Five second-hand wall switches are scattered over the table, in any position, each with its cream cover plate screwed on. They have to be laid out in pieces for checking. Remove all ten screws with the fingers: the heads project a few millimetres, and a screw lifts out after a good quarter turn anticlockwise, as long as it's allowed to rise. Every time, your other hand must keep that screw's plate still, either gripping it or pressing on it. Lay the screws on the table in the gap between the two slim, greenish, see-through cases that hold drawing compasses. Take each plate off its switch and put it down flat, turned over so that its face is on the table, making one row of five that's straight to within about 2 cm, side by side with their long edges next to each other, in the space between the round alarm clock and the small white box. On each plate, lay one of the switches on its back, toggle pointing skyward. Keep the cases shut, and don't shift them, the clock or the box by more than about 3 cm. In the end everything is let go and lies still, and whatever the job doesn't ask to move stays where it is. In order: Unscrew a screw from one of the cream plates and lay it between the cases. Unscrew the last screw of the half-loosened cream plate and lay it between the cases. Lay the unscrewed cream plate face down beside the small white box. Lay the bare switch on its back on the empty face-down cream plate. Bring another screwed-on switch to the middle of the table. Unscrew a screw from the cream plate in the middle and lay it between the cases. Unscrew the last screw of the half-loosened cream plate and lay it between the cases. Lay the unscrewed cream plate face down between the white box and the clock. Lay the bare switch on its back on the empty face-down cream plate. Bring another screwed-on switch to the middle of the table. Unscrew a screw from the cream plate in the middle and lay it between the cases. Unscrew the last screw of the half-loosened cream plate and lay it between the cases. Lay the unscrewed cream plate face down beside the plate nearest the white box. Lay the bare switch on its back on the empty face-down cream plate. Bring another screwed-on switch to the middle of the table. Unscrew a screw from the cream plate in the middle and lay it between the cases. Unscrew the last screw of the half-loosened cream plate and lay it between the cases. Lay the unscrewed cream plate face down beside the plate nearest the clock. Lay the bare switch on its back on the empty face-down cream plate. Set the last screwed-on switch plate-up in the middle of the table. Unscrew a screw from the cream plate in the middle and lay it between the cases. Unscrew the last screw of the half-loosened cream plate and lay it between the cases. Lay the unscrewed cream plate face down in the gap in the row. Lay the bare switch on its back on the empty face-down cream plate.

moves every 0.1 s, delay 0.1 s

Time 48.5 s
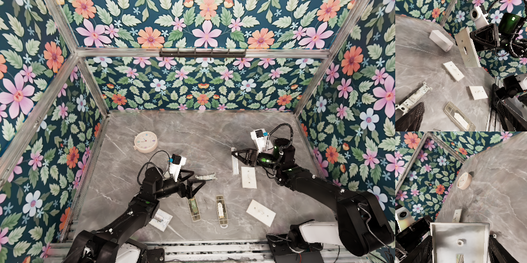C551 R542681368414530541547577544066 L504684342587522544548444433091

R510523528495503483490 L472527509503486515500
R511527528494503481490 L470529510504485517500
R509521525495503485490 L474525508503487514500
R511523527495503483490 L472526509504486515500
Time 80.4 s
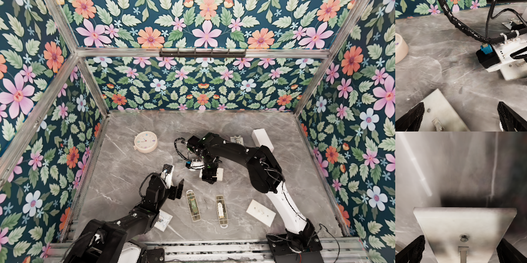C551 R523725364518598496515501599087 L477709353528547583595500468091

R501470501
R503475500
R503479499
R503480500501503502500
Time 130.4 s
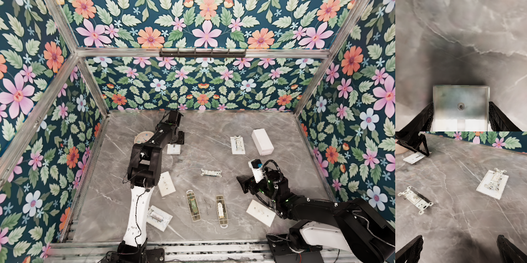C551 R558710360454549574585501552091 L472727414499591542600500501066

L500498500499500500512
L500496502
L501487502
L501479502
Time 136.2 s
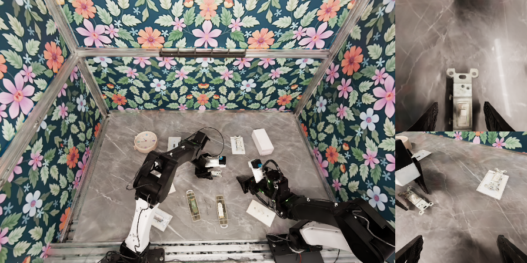C551 R558710360454549574585501552091 L522726366554584494492498400057

L500501498
hold
hold
hold
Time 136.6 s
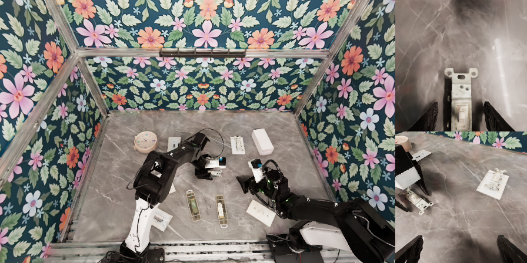C551 R558710360454549574585501552091 L522726366554584494492498400057

hold
hold
L500498500501500500480
L500497501501499500480
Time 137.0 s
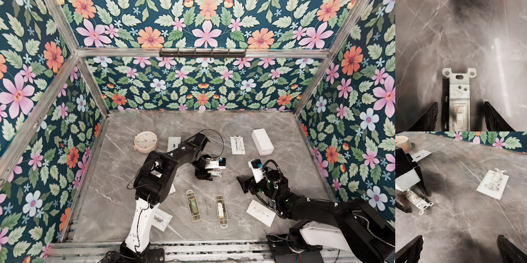C551 R558710360454549574585501552091 L522727365554584494492498400047

L500497501501499500460
L500497501501500500463
L499488501500498500480
L498479501500496500481
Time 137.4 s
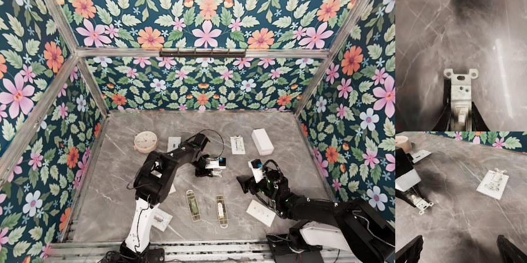C551 R558710360454549574585501552091 L522727365554584495492499400021

L493471507500488500480
L488465514501481500490
L480470521501475500490
L473478527501472501490
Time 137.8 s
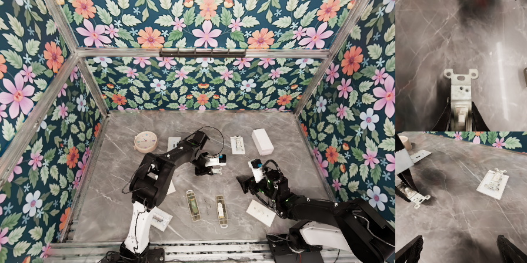C551 R558710360454549574585501552091 L521720366555584499501498400021

L467487532500470501490
L465491535501470501490
L467491536502470501490
L468490536503470501490
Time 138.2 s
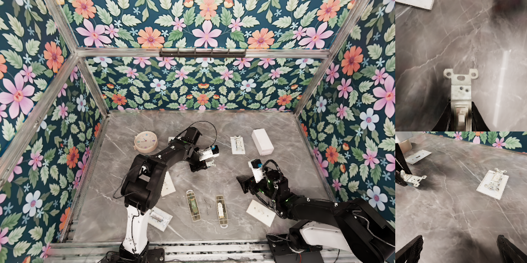C551 R558710360454549574585501552091 L511717373551585513531496405021

L468489538504470500490
L467490538504470500490
L466490538504469500490
L465490538504469500490
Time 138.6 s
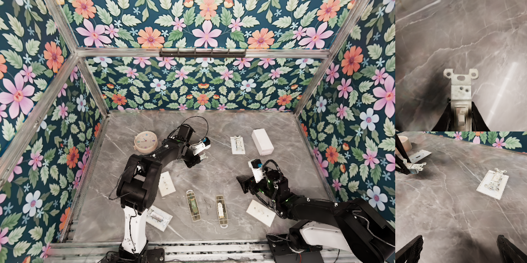C551 R558710360454549574585501552091 L504716380546585524552496415021

L465490538504469500490
L464490538504469501490
L464491539505469501490
L464490541505469501490
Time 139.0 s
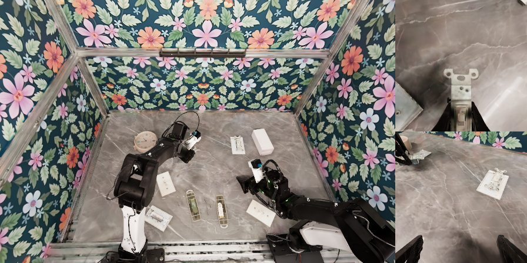C551 R558710360454549574585501552091 L494716388535586536576496435021

L464491543506469501490
L463494544505469501490
L462503541504468501490
L462510538502468501490
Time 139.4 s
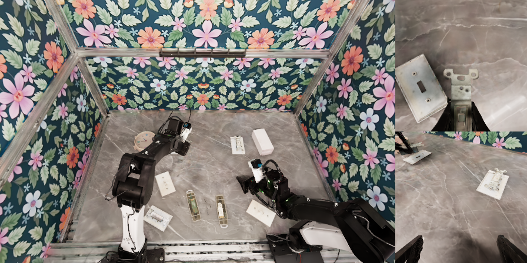C551 R558710360454549574585501552091 L486713396525585546589498455021

L471509529502476501490
L473509528503478502490
L475509526504479502490
L475510527504479502490
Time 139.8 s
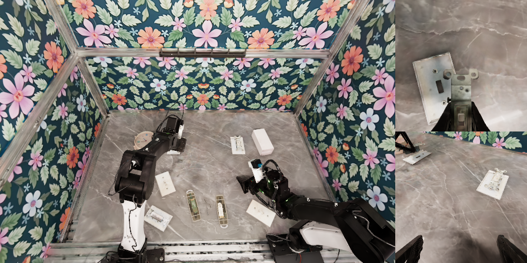C551 R558710360454549574585501552091 L480717401515586549597498475021

L478508523504483502490
L481509520504485502490
L484508518504486502490
L486510518504487502490
